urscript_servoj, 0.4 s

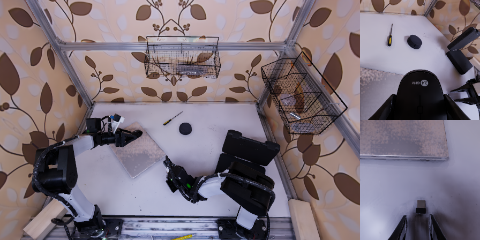R joints 60 98 33 21 15 12, 229 5 23, 56 48 -67, 65 -76 1, 25. L joints 7 102 57 -11 65 18, 387 197 137, 35 -87 -34, -70 -48 53, 58. Camera -127 -54 893, 63 1 -77, 0 -100 -1
servoj([1.0401, 1.7083, 0.5720, 0.3663, 0.2595, 0.2137]) # right
rq_move(185) # right
servoj([0.1148, 1.7724, 0.9976, -0.1861, 1.1340, 0.3058]) # left
rq_move(97) # left

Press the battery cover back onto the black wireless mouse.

servoj([1.0401, 1.7083, 0.5729, 0.3637, 0.2614, 0.2181]) # right
rq_move(183) # right
servoj([0.1815, 1.8339, 0.9162, 0.2540, 0.9376, 0.5309]) # left
rq_move(210) # left
